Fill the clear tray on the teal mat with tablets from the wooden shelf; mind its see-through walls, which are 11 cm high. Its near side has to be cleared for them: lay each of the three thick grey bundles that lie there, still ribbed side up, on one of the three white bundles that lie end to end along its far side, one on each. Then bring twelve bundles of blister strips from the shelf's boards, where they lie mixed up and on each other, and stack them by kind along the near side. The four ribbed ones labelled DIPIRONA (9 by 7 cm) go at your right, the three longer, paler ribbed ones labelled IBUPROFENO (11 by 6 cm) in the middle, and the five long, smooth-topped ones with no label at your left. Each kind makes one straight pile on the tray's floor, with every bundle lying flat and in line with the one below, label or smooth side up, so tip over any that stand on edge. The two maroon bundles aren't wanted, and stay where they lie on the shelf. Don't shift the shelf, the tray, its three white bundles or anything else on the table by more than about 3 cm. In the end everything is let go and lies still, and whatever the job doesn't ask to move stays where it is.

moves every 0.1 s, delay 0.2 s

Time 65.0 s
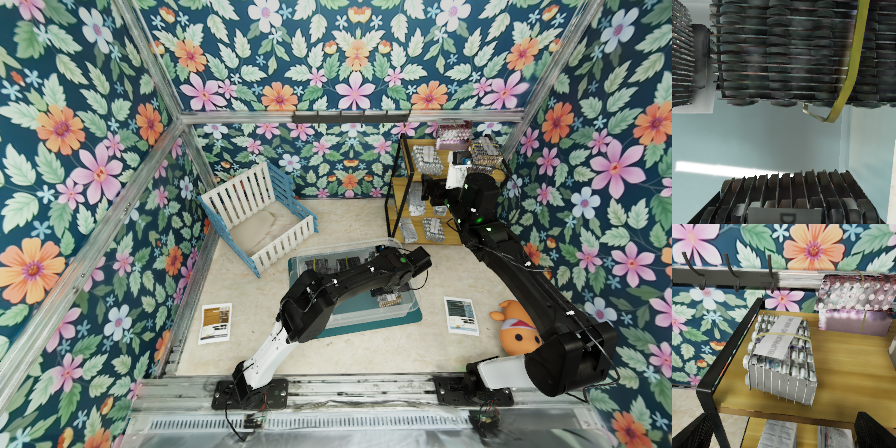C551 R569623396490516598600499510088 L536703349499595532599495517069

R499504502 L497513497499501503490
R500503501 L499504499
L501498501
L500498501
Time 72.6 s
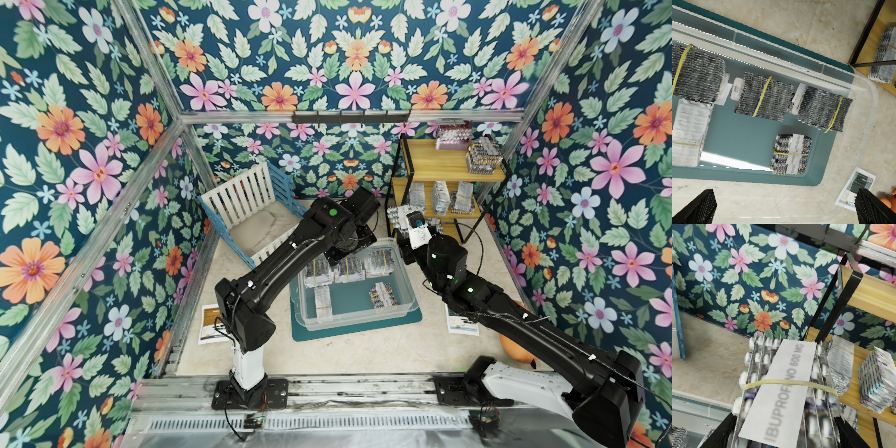C551 R543644363478521595592471528056 L506655355517592535586469541087

R477499486507497500490 L492483499502498490500
R470506484506495499490 L491483500502498490500
R476504487505496499490 L493484500503499491500
R477503488505496500490 L497485501504499491500
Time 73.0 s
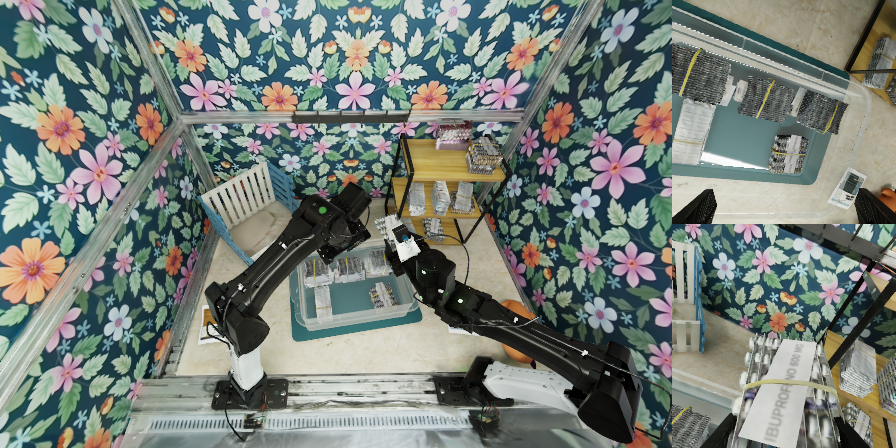C551 R534649358472519594588466533056 L502653355519591536583466544087

R475501488506496501490 L499489500503499491500
R469504485506495500490 L499490501503499491500
R474503488505496500490 L499490502503499492500
R479500490505497501490 L502491501504500492500
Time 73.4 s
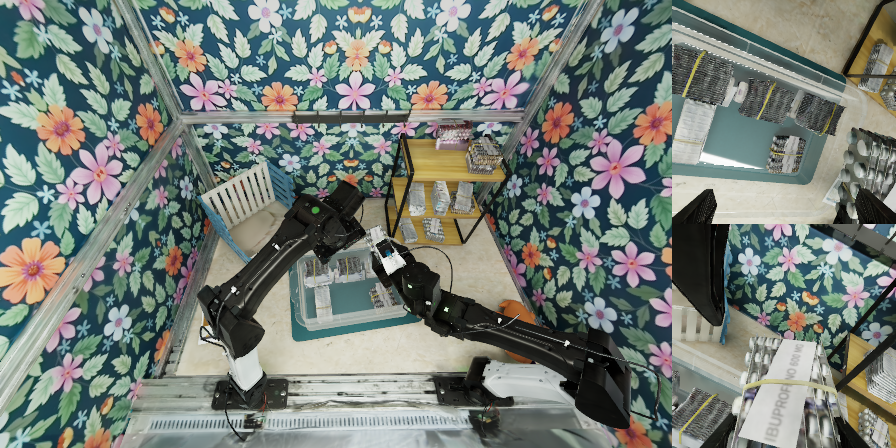C551 R525656354466520592583461539056 L501652355521591537581463545087

R484496492506498503490 L505493500504500493500
R484495492505498503490 L506495500503501493500
R485496492505498503490 L506494501504501493500
R487494494504499503490 L505493500504501494500
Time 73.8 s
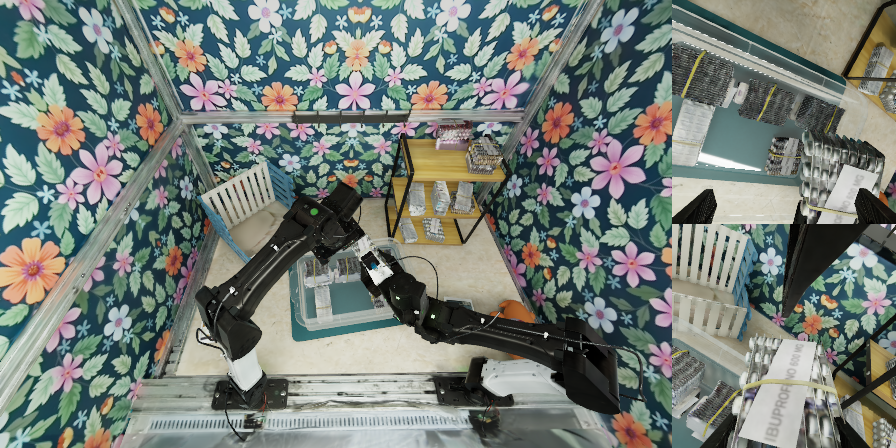C551 R519660351463520591580457542056 L501654356521590537580462546087

R490493495504499503490 L505493499503501494500
R491493495503499503490 L505491499504501494500
R492492495503499504490 L505491499504501494500
R491494495503499503490 L505492498503501494500
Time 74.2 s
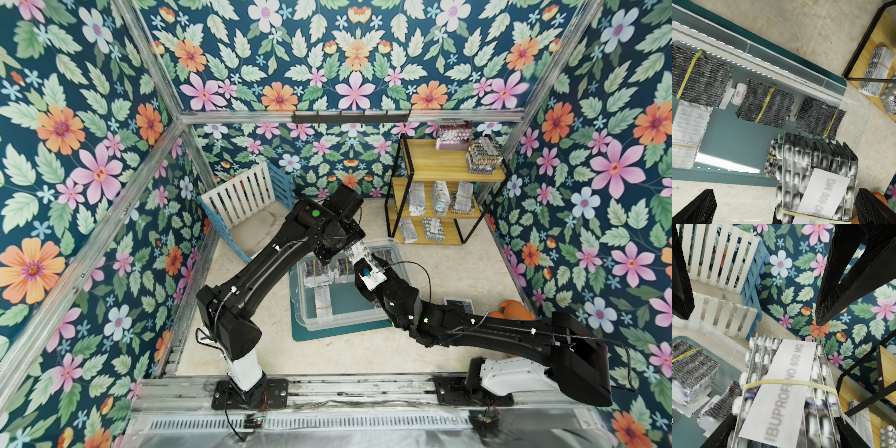C551 R516662349461519590578455544056 L502655356522590538580462546087

R491495495503499503490 L505491499504501494500
R493494495502500503490 L504490499504501494500
R496492496502500504490 L504490498503501495500
R498490497502501504490 L503488498504501495500
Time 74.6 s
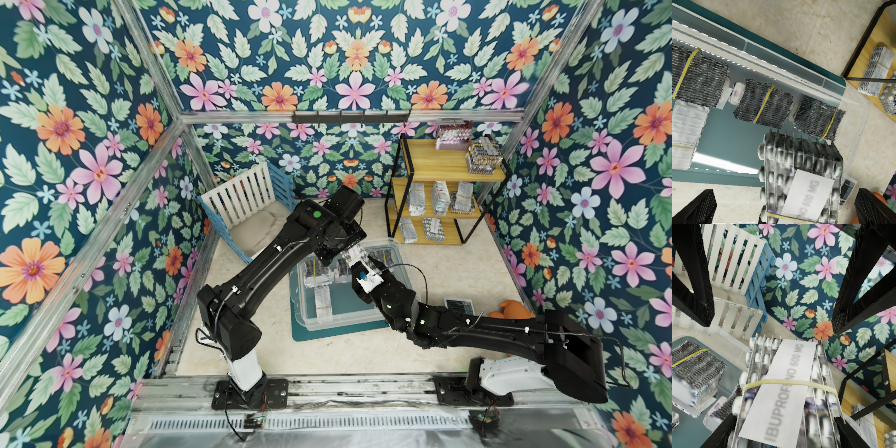C551 R513664348459519589577454545056 L502656356522590537580462546087

R498490498502501504490 L503488498504501495500
R498490498502501504490 L502488499504501495500
R498490498502501504490 L501488499504501495500
R498491499502501503490 L501490499503501495500
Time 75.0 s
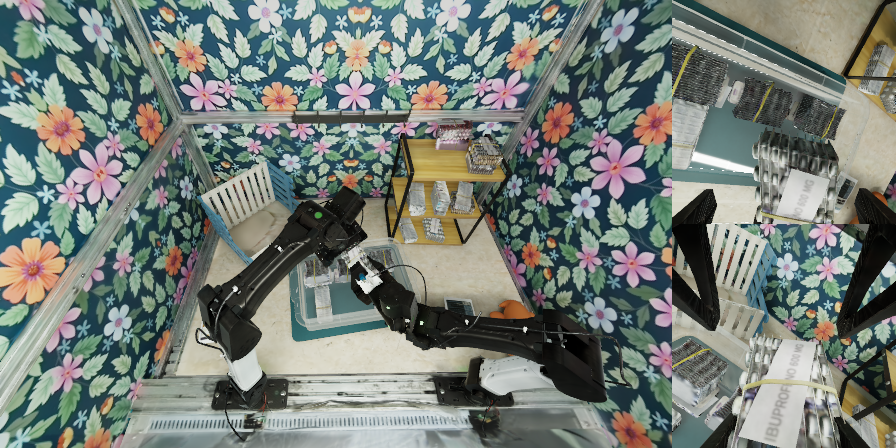C551 R513663348459518590577454544056 L503656356522590538580461546087

R499493500 L501493499502501497500
R499495500 L502498500
R499496500 L502502501
R499497500 L501503500
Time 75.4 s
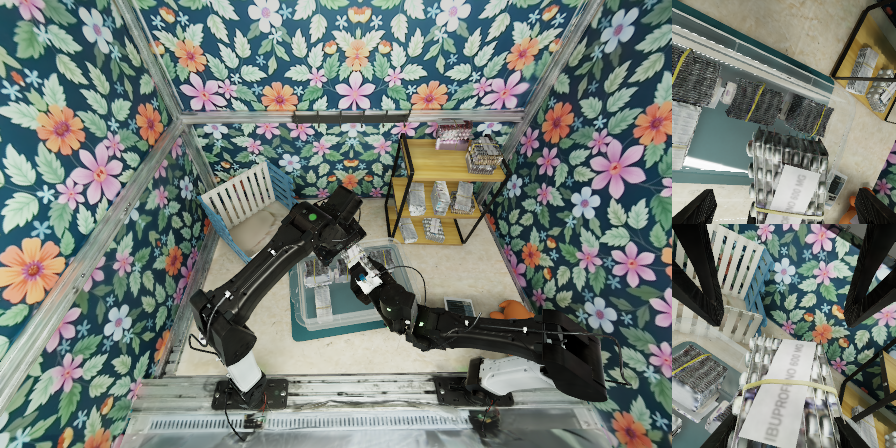C551 R513662348460516590579455543056 L503653356526587541578456544087

R499497500 L501503500
R499498500 L500503500
R499497500 L500502501
R499497500 L500502501
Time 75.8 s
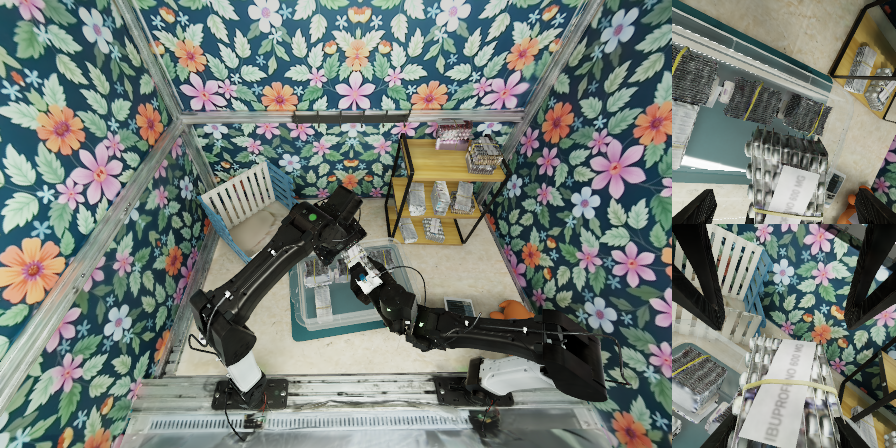C551 R513661347460516590579455543056 L503653356527587541578456544087

R499497500 L500502501
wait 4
L508514503
L515527505
L515527505
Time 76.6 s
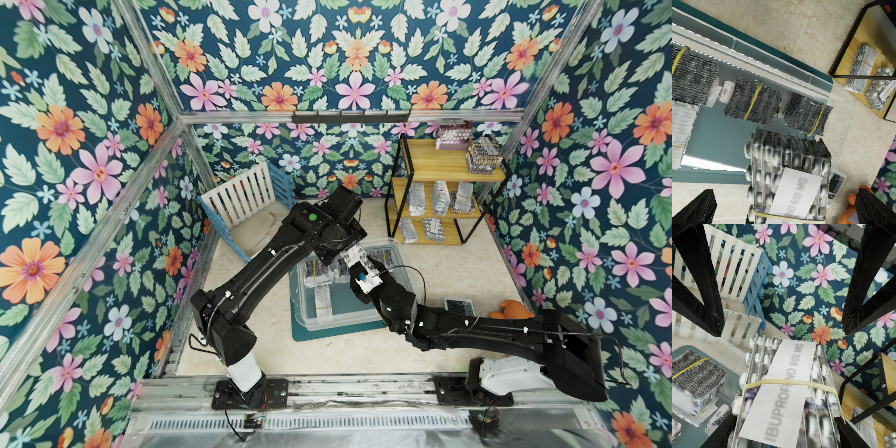C551 R513661348460515590579456543056 L503653356526588540578456544087

L516524505
L514516507502499498500
L510508506503498497500
L506505504502498498500
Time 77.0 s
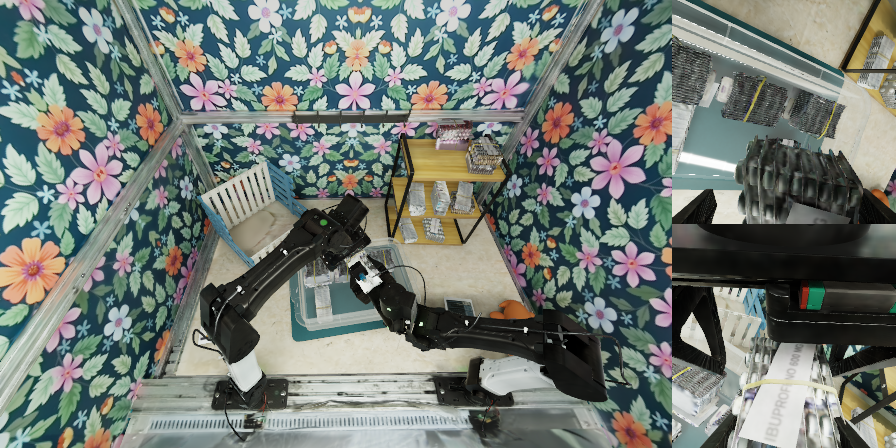C551 R513661348460515590579456543056 L507662356526589538580458543087

L504501503502498499460
L503500502501498499460
L502501501501498499477
L502501501501498500490
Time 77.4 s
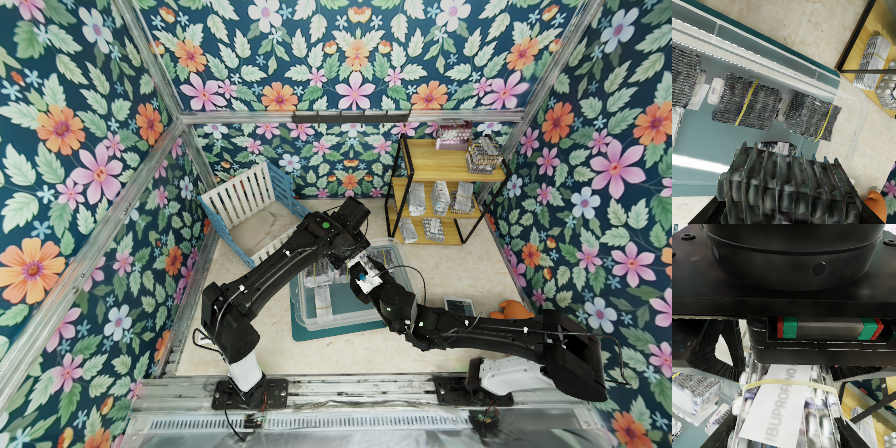C551 R513661348460516590579455542056 L508663357527588539579457543056

L502501501501498500490
L501500501501498500491
R500500500500499501526
R500500500500499500526
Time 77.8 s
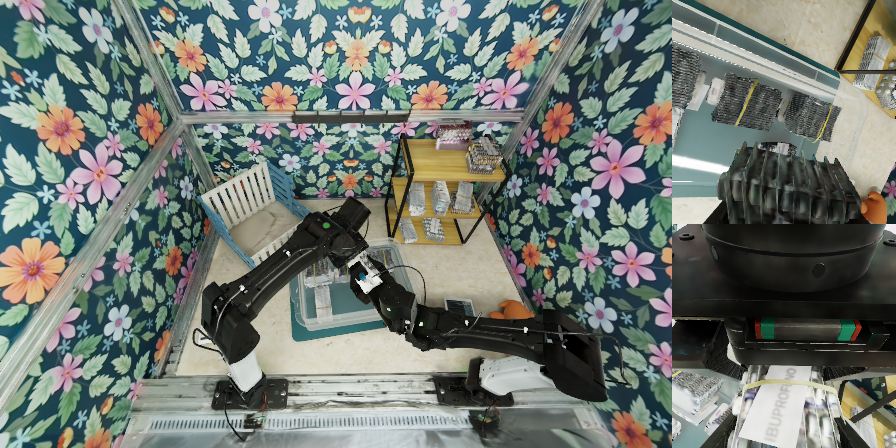C551 R513661348460516590579456542056 L508663357526588540579457543056

R500500500500499500518
L499498502
L498498502
L498498501
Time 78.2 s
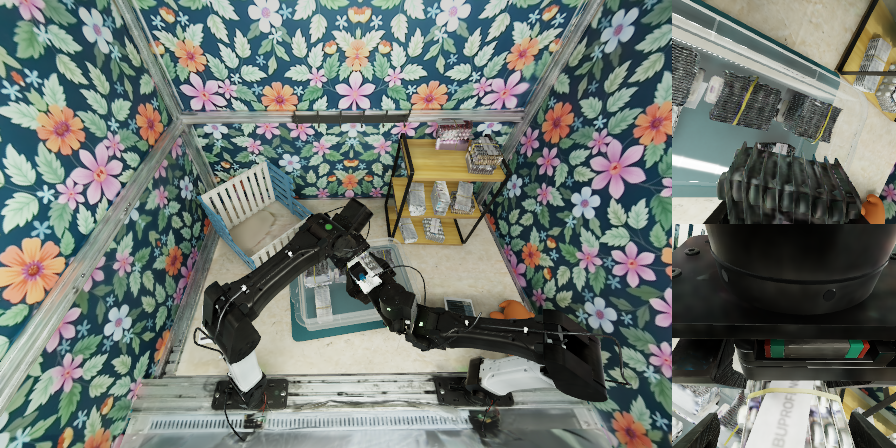C551 R512661347459516590579456543080 L509664357526588540578457545056

R508501488 L495497506
R515501474 L492497511
R516504475 L492497511
R528508483497504498500 L497496511499502500490
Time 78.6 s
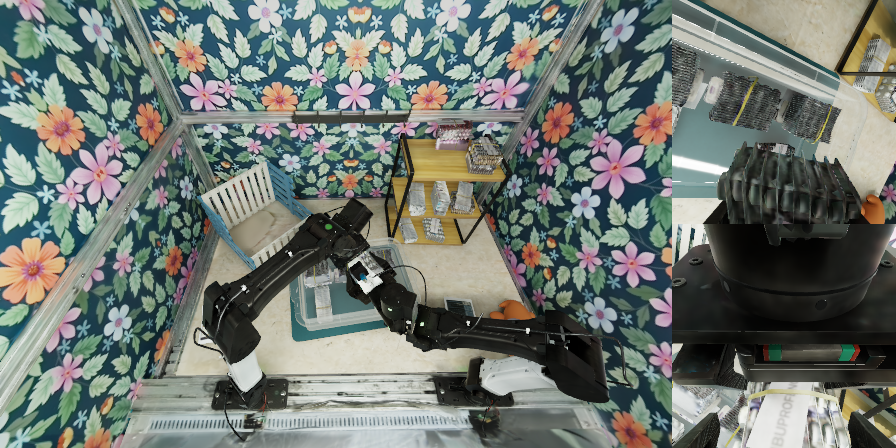C551 R513658344457513590579457544080 L508664358525588540578457545056

R538511495495508497500 L503495509498504501490
R535515497495508496500 L505494506498504500490
R537511504495508498500 L503498499497505502490
R538510511494508497500 L500502494496506503490
